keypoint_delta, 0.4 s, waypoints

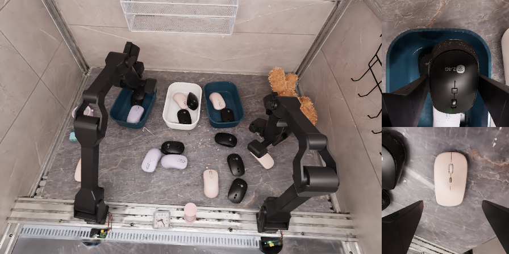R 314 741 355, 10 98 -14, 81 0 59, 76. L -220 723 643, 8 95 31, 97 -1 -24, 56. Camera 821, 1 85 52, 100 -2 0

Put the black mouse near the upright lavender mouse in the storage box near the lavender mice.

R500521500503501502496501497 L500524500484500503516499496
